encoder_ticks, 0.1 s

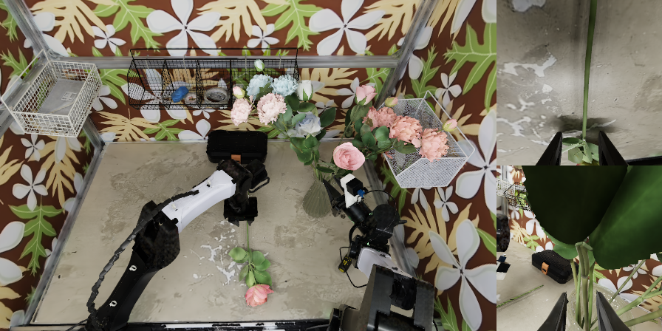R joints -22 76 24 62 -50 -7, 358 -301 250, 87 49 9, 47 -85 23, 30. L joints -46 140 131 -80 9 -45, 318 -50 77, -10 -11 -99, 1 -99 11, 34. Camera -97 -56 899, 62 -1 -78, -2 -100 0
1792,2915,2318,2753,1476,1974,30,1529,3637,3535,1138,2152,1533,34

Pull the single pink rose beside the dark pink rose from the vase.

1791,2914,2320,2753,1472,1968,30,1530,3624,3538,1141,2148,1534,36
